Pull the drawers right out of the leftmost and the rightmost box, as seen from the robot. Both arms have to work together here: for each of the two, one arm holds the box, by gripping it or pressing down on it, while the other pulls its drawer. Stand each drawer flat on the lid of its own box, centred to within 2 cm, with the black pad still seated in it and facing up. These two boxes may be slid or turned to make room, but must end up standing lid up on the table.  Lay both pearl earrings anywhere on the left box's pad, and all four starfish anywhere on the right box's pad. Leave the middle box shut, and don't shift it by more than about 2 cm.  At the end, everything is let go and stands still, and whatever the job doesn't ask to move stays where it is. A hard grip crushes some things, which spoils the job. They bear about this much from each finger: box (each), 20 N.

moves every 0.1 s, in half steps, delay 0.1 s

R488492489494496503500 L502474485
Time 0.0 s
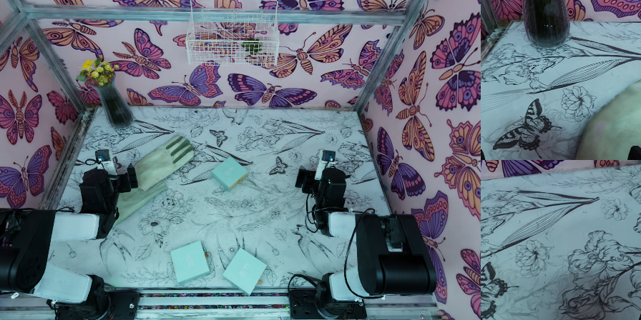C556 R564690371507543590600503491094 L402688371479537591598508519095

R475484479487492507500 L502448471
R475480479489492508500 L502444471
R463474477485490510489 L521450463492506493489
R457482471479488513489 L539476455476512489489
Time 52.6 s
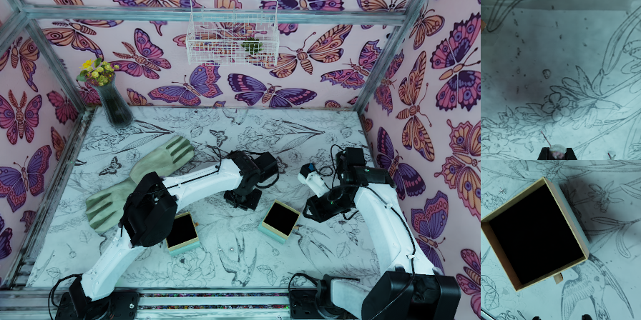C556 R550680328466593513583524550026 L504707345499600506593503462012

L505454503504500493500
L505454503504500493500
L505458503504500493500
L505470503503500495500
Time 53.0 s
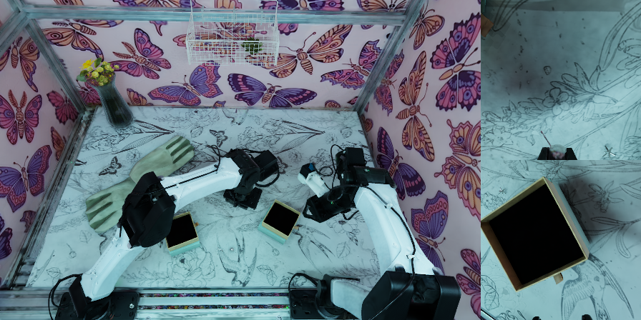C556 R550680328466593513583524550026 L504703345501600508593502462012

L502486501
hold
L497510496
L498510499
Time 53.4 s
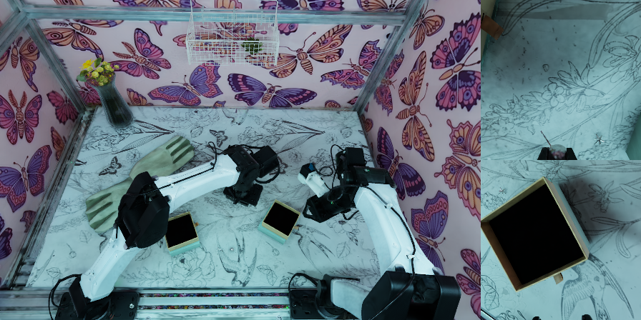C556 R550680328466593513583524550026 L505701346502600509593501462012

L498508499
L498508499
L498508499
L498508499
L499508497
L499508497
L499508497
L498508499
L498508499
L499508497
L499508497
L500506500
L500504500
L502504501
L502504501
R491502504497504501500 L502474501
R481504510494510499500 L502444501
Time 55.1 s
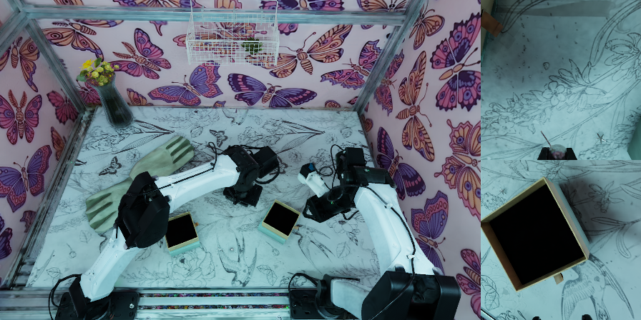C556 R549680328465593513583524550026 L505701345502600508593501462012

R482504508494510499500 L502444501
R484508512492514498500 L484432491500506500500
R489510512490518497500 L463432479498510503500
R488510514490516494500 L457422474498514503500
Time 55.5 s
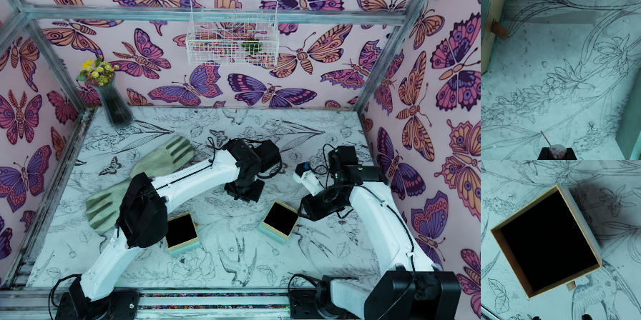C556 R545680328465593511584527547026 L505695345502600508592502461012

R484510516490520494500 L441422467501522498500
R483512518489522491500 L428430460502530497500
R483512518489522491500 L421446458502534497500
R482512520489524491500 L429456472505536491500
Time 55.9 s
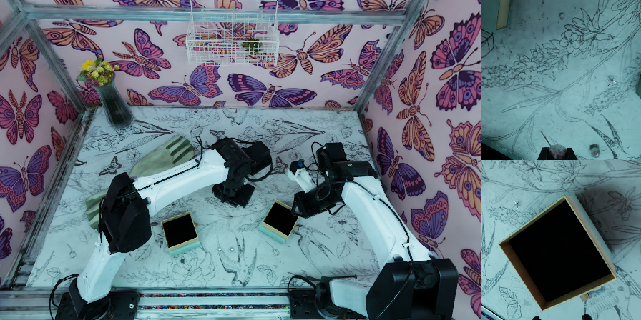C556 R541681330466594508587528541026 L493688337498600503587503451012

R481512521489526491500 L433468476506536490500
R482512520489526491500 L438472476507536488500
R481514521490526490500 L438472476509538489500
R481514521490526490500 L437472474510538487500
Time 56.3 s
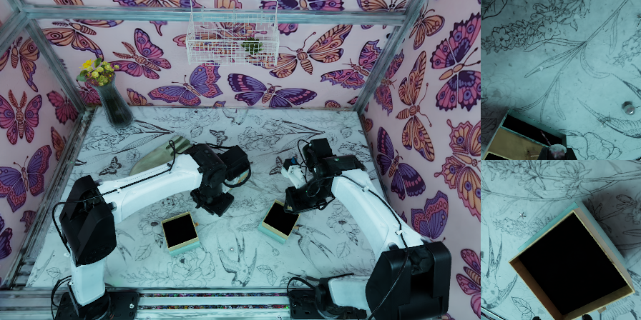C556 R536682332469595505591528532026 L480687331499600502578502437012

R482514520491524491500 L439472475509538489500
R481514521492526489500 L437478474509538489500
R478514522492528489500 L436484475509538489500
R481514521492526489500 L444490478508534491500
